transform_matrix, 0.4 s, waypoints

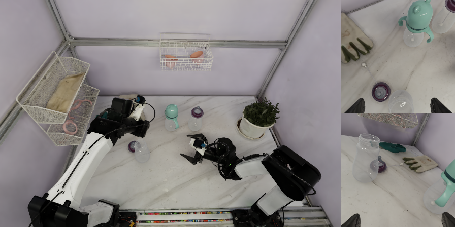R 285 -17 133, 46 87 -17, 86 -39 32, 90. L 323 188 255, 62 -29 -73, -44 -90 -2, 71. Camera -143 82 870, 65 -3 -76, -2 -100 2
right matrix: -0.213 0.862 0.459 0.285 0.299 -0.390 0.871 -0.017 0.930 0.323 -0.174 0.133; gripper: 0.090
left matrix: 0.647 -0.442 0.621 0.323 -0.331 -0.897 -0.293 0.188 0.687 -0.016 -0.727 0.255; gripper: 0.071

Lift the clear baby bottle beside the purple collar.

right matrix: -0.205 0.865 0.458 0.285 0.304 -0.388 0.870 -0.017 0.930 0.318 -0.184 0.128
left matrix: 0.736 -0.470 0.488 0.289 -0.393 -0.883 -0.257 0.203 0.552 -0.003 -0.834 0.207
